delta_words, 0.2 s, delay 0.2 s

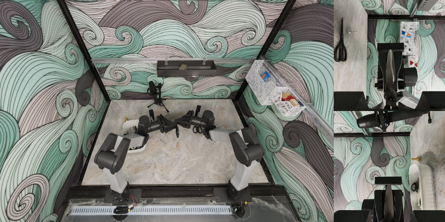R 58 681 489, -94 2 34, 1 100 -3, 14. L 49 682 457, 93 1 36, 1 -100 2, 23. Camera 878, 0 76 65, 100 0 0

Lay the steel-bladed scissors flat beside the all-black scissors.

R left 1 down 1 near 3 tipaway 0 close 14 L up 1 near 1 tipaway 0 open 21
